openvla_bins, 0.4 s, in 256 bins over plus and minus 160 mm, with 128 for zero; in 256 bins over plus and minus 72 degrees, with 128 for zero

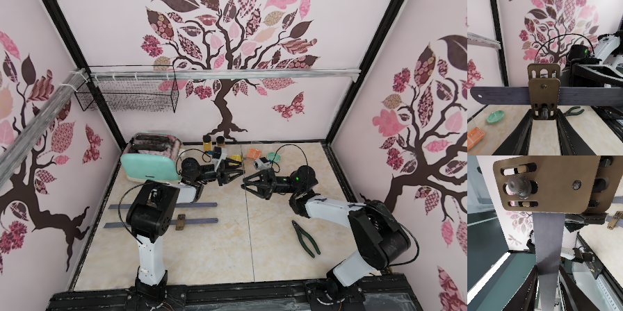R 43 94 733, -99 -5 -13, -13 69 71, 27. L 27 48 821, 99 -12 -4, 6 72 -69, 31. Camera 889, 2 -67 -74

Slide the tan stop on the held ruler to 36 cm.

128 129 129 128 128 127 0 128 130 126 128 128 128 59
